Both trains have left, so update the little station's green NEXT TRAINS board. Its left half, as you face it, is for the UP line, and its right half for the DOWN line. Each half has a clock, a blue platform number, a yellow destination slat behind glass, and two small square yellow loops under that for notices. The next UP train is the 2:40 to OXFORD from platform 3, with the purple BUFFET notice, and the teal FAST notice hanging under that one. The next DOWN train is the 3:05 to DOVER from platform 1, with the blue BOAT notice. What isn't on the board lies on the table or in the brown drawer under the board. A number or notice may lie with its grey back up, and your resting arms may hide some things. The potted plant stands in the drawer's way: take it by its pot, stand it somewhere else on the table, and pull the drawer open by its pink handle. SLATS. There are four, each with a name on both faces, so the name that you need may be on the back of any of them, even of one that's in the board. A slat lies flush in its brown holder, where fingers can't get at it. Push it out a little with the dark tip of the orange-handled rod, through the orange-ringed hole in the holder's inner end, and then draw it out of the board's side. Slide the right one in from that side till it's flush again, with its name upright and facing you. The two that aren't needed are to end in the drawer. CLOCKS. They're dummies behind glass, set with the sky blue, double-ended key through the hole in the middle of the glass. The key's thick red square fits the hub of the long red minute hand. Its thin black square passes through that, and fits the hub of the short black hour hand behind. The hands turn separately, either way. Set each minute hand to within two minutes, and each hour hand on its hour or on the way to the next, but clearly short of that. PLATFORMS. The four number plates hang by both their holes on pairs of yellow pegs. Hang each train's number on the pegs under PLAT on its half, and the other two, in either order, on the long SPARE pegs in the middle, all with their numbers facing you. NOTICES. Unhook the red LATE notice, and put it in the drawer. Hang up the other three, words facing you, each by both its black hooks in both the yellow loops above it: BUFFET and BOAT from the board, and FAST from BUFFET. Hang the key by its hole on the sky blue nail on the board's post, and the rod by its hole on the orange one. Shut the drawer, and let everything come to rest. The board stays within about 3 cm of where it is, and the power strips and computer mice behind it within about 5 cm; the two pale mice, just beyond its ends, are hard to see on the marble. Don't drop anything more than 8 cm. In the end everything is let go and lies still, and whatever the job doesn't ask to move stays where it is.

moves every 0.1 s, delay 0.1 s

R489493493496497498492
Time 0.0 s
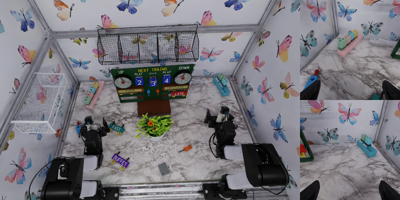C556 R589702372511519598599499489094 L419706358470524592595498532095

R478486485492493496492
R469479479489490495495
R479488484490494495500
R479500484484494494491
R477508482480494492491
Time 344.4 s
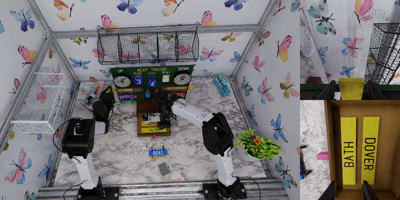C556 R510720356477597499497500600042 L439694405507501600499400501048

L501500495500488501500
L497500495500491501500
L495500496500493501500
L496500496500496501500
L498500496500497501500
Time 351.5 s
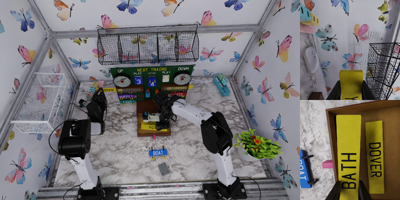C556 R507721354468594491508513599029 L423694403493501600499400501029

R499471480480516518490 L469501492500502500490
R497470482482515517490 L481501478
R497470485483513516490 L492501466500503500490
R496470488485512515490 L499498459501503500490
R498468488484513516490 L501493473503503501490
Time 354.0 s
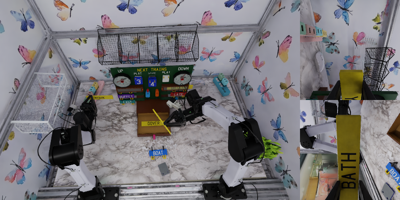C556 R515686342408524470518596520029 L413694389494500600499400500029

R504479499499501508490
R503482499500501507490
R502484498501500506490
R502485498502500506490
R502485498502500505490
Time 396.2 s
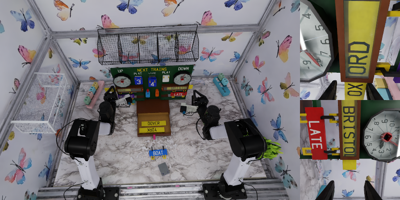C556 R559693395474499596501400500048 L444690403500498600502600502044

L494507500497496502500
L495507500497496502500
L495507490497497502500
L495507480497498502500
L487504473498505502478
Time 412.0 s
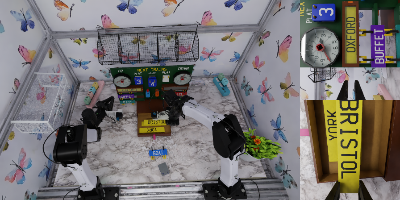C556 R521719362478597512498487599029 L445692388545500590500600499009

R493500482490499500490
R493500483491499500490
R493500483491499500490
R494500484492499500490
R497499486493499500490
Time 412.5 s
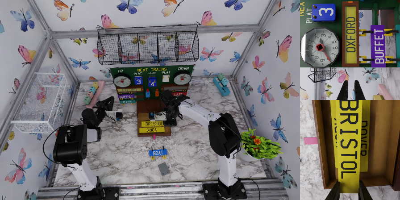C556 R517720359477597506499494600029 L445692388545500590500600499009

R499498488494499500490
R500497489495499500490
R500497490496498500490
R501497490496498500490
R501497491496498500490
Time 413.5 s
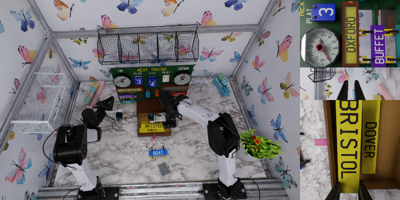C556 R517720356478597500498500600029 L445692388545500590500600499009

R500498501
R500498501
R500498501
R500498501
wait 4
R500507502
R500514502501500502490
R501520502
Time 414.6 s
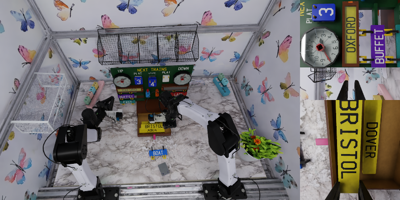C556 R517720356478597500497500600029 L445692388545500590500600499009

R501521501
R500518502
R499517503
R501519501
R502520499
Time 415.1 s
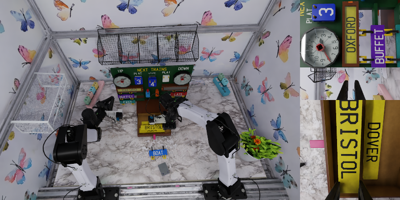C556 R517724356476597501497498600029 L445692388545500590500600499009

R502521499
R502521498
R502522498
R503520498
R503518497497500499490
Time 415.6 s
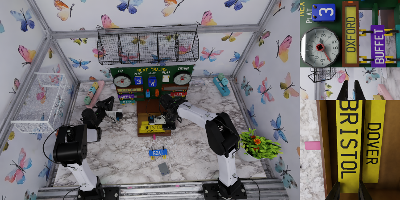C556 R516726357475597502497497600029 L445692388545500590500600499009

R503516498
R503516497497500499490
R504516497497500499490
R504516497497500499490
R504513497497500499490
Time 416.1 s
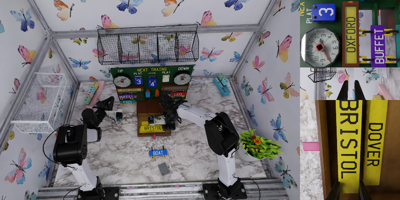C556 R516728356475597501496498600029 L445692388545500590500600500009

R503508499
R501502501
hold
hold
R500499500500500500514
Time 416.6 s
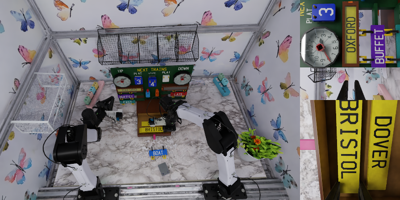C556 R517731356475597499496500600029 L445692388545500590500600500009

R500499500500500499510
R500499500500500499507
hold
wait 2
R501491501
R504483501
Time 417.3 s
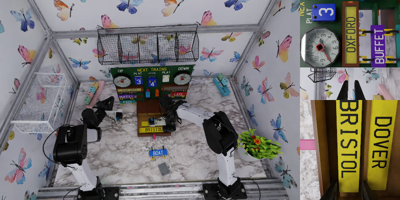C556 R517731356475597499496500600039 L445692388545500590500600500009

R508468501
R512455500
R511459500
R509467499
R506479496
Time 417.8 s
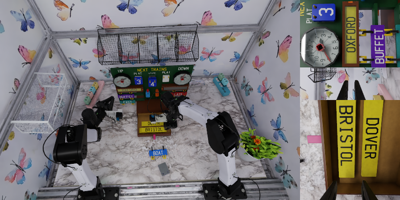C556 R518724357476597499496500600039 L445692388545500590500600500009

R504487496
R503487498
R502487499
R502487500
R501489501
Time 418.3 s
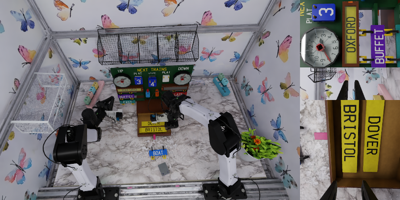C556 R520721356477597498496501600039 L445692388545500590500600500009

R501494501
hold
R501502501
R501502501
R500502501
R500502501
R500502500
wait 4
R488500509500501494500
R478499515500501490500
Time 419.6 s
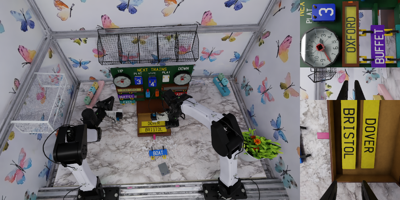C556 R520718357476597500496499600039 L445692388545500590500600500009

R478501515499501489500
R482508506497501487500
R493511500494502485500
R495510502494503486500
R496510501495503488500
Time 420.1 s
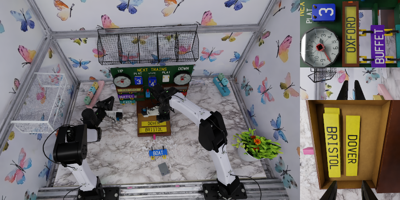C556 R509715365485599505495495600039 L445692388545500590500600500009

R498510497495503489500
R500513494495502490500
R500516494495502491500
R501518494495501492500
R500519496495501493500
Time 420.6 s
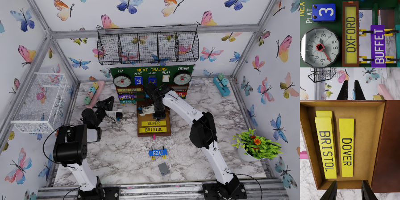C556 R507715367493600504496495600039 L445692388545500590500600500009

R499518497496501493500
R499515496496501495500
R500513494496501495500
R502512492496501496500
R501511494497501497500
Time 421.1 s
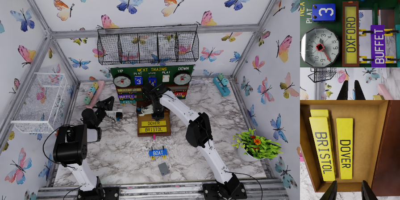C556 R506717368497600503496497600039 L445692388545500590500600500009

R501512494497501497500
R501512494497501497500
R501511494497501497500
R501511494497500497500
R502508496
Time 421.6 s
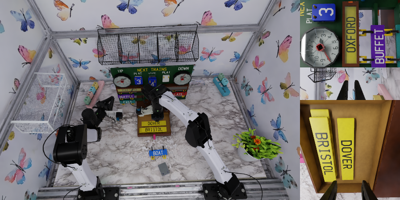C556 R506718367498600502497498600039 L445692388545500590500600500009

R502503498
hold
R500498501
R500498501
R500498501
R500498502
R500498502
R499498502
R499499502
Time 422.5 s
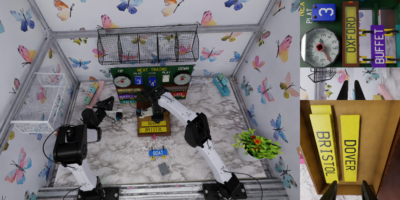C556 R506720366500600500497500600039 L445692388545500590500600500009

R499499502
hold
hold
R500510501
R501518501
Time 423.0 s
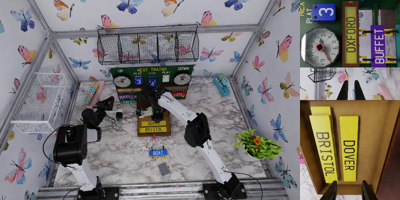C556 R506720367500600501497499600039 L445692388545500590500600500009

R501521500500501500500
R499517502
R496510505503501503500
R496507506504501503500
R497504505503501503500
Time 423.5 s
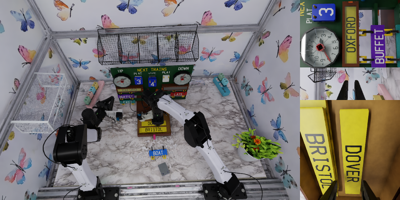C556 R507729365503600498497502600039 L445692388545500590500600500009

R497500505503501503500
R497498505503500503500
R498499504503500503500
R499500502502501502500
R499500502502501502500
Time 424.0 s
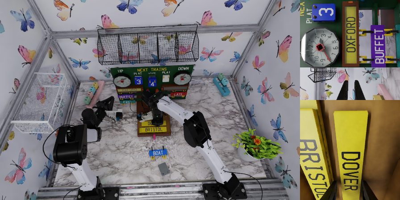C556 R507732366502600499497501600039 L445692388545500590500600500009

R498499504503501503500
R499499503502500502500
R499499503502501502500
R499499503
R499499503
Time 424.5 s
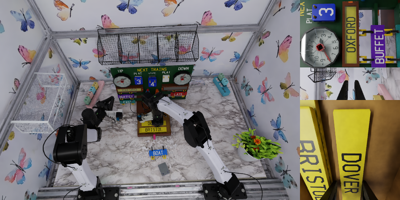C556 R507733366502600499497501600039 L445692388545500590500600500009

R499499503
R499499503
R499499502
R500499502
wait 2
R500499501500500501478
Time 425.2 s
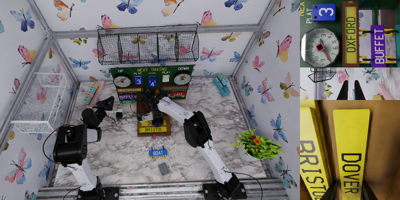C556 R507733366501600500497500600039 L445692388545500590500600500009

R500499500500500501478
R499499499500499500489
R499499498500499500489
R499499499500499500489
hold
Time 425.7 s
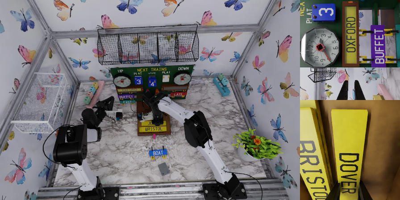C556 R507733367500600501498499600029 L445692388545500590500600500009

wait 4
R500490499
R500481499
R508466500503500500490
R517453501506500500490
R531455503511500500490
R542461506515500500490
R546473511518500500490
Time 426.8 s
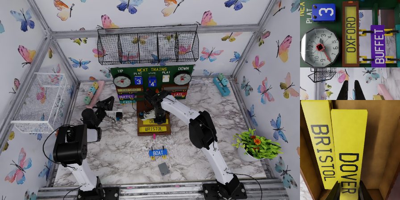C556 R512724365500600504497496600029 L445692388545500590500600500009

R542480520522500500490
R539482524524499501490
R532481524524499501490
R532477527525499502490
R533475530527499502490
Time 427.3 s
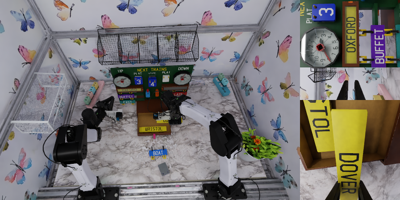C556 R531720366501597522498478597029 L445692388545500590500600500009

R530477527524499501490
R531476528525499501490
R531474530527499501490
R527477526524499500490
R529473529526500500490
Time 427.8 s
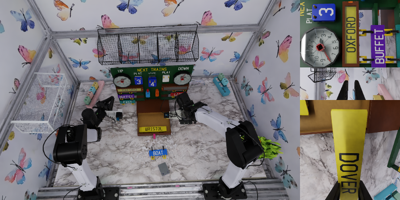C556 R545716371499590544498456590029 L445692388545500590500600500009

R529470533528499501490
R524474528524500501490
R527470531526500500490
R527467534529499501490
R520471528525499501490
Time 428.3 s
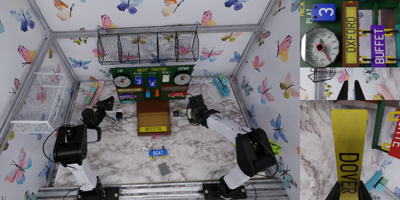C556 R557713377499577564499436577029 L445692388545500590500600500009

R523467531527499501490
R521463534530498501490
R524461536533498501490
R528458538535499501490
R524454541537498501490
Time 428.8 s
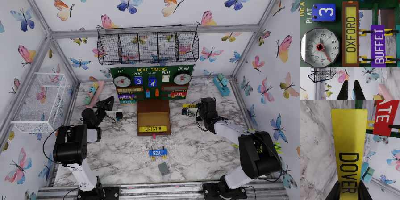C556 R569710385500559581499419559029 L445692388545500590500600500009

R521456542537497501490
R512466532528497501490
R509467528527497500490
R507465526526497500490
R509469525525498500490
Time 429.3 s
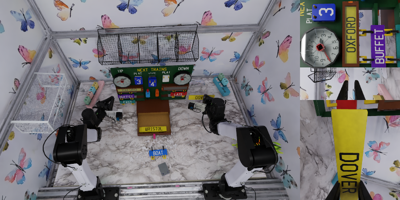C556 R577703396498532595500405532029 L445692388545500590500600500009

R509474519519499500490
R506472517518499500490
R503471517518499501490
R503474518517499501490
R504476517516500501490
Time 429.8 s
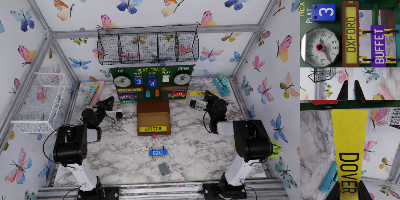C556 R579700401497518598500402518029 L445692388545500590500600500009

R505474516516500500490
R505473516516500500490
R506474516515500500490
R505477513513500500490
R503479509511500500490
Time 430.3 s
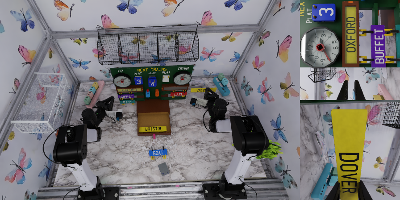C556 R581698405497509600501400509029 L445692388545500590500600500009

R502481507509500500490
R501483507508500501490
R502485506507500501490
R502486506507500501490
R502488505506500501490
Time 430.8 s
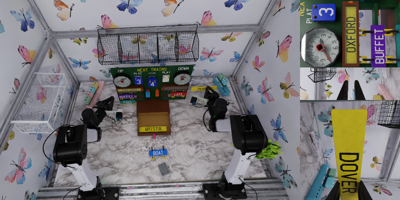C556 R581696406496504600501400504029 L445692388545500590500600500009

R501492503504500501490
R501496501
hold
hold
hold
